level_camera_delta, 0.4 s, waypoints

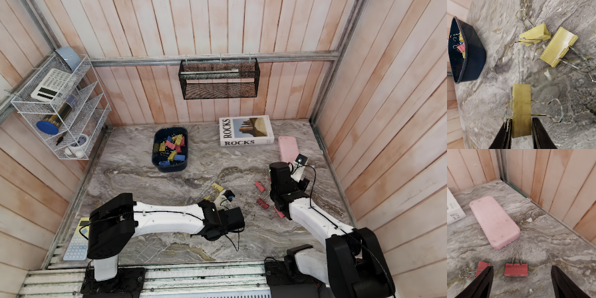R 269 722 462, 55 46 70, 79 -1 -61, 62. L -86 774 357, -22 67 71, 60 67 -44, 20. Camera 857, -1 77 64, 100 2 0

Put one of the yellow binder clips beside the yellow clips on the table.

R500500500500500500499 L505541481502504509485
